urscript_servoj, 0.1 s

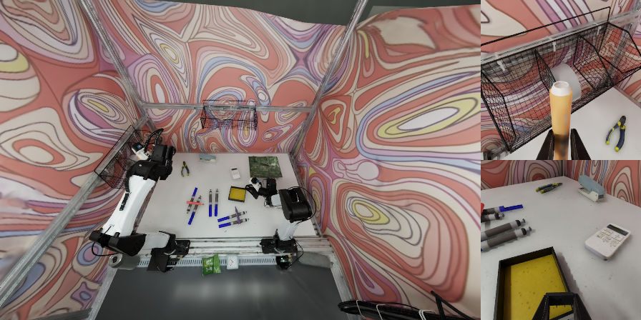R joints 7 100 28 41 -51 -23, 339 -135 84, 46 83 -32, 87 -49 -2, 24. L joints -13 77 95 -69 -63 -46, 298 386 398, 48 80 -36, 85 -53 -4, 14. Camera -135 -55 921, 66 -3 -75, -2 -100 3
servoj([0.1172, 1.7372, 0.4936, 0.7193, -0.8859, -0.4024]) # right
rq_move(189) # right
servoj([-0.2297, 1.3448, 1.6553, -1.2092, -1.1028, -0.7956]) # left
rq_move(215) # left

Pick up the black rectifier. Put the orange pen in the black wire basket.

rq_move(255) # right
servoj([-0.2231, 1.3438, 1.6739, -1.2106, -1.1463, -0.8232]) # left
rq_move(255) # left
